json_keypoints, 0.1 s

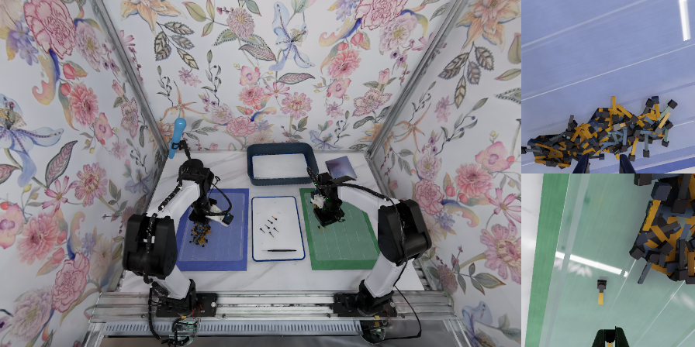R 283 -208 55, -6 -2 -100, 34 -94 0, 6. L 278 266 91, 0 0 -100, -94 33 0, 21. Camera -138 65 873, 64 -1 -76, 0 -100 1
{"right": {"points": [290.4, -205.5, 174.7, 279.0, -196.0, 54.9, 287.9, -220.4, 55.0]}, "left": {"points": [277.6, 266.3, 210.7, 258.5, 272.4, 90.6, 296.9, 259.0, 90.7]}}

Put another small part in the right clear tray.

{"right": {"points": [288.8, -221.3, 168.7, 282.9, -212.5, 48.6, 288.9, -233.2, 48.8]}, "left": {"points": [277.5, 266.4, 210.7, 258.2, 272.5, 90.6, 297.0, 259.1, 90.7]}}
